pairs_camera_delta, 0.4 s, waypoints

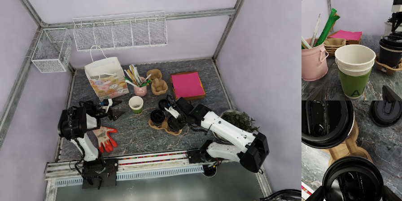R 143 116 899, -24 24 94, 68 -64 34, 75. L -182 41 975, 94 -29 18, 34 80 -49, 75. Camera 979, -2 -49 -87

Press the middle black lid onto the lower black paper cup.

R: position x=+4 y=-17 z=-25 rotation rx=+1.0 ry=+1.7 rz=+3.3 grip=+8 | L: position x=-3 y=-39 z=-27 rotation rx=-7.8 ry=-5.7 rz=-24.5 grip=-50
